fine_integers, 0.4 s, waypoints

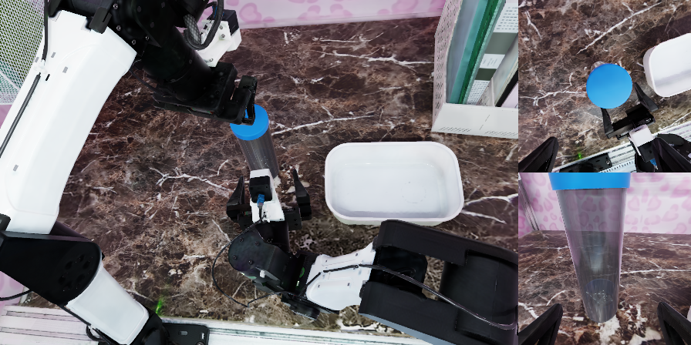R 279 105 82, 98 14 -12, 14 -99 0, 92. L 311 151 255, 13 -17 -98, -31 -94 12, 91. Camera -4 -2 710, 42 17 -89, 7 -98 -16
27876,10462,8193,-22826,-1617,-20184,9184,31077,15106,25472,29450,-4592,2366,9117

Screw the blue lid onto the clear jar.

27422,10659,7995,-22806,-1667,-20162,9202,31127,15083,25344,29484,-4588,2286,9220
